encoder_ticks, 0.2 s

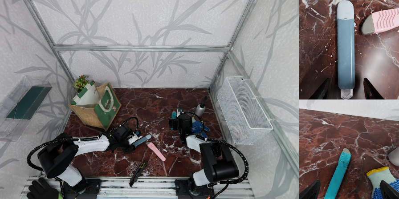R joints 12 86 30 23 11 0, 388 -256 93, 84 -2 -54, 5 -99 10, 95. L joints -45 93 42 -10 6 12, 231 48 25, 24 -40 -88, -85 -52 1, 52. Camera -120 -62 929, 63 0 -78, 1 -100 0
2186,3027,2390,2311,2171,2050,95,1541,3108,2522,1929,2119,2184,52

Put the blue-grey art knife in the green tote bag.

2234,3022,2515,2031,2245,2183,81,1541,3144,2526,1991,2123,2183,53
